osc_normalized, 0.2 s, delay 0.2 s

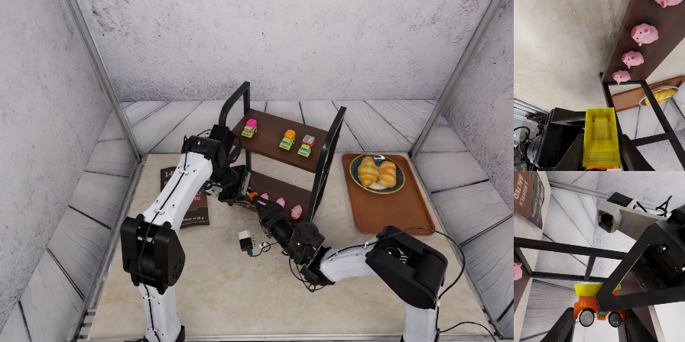R 349 80 208, 78 61 12, -20 7 98, 42. L 360 102 221, 6 -55 -83, 96 -21 21, 28. Camera -147 86 893, 67 0 -74, -1 -100 0

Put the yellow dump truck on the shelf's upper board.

[-0.005, 0.000, 0.002, 0.010, 0.001, -0.002, -0.36, 0.003, 0.000, -0.010, 0.002, 0.006, -0.001, 0.65]
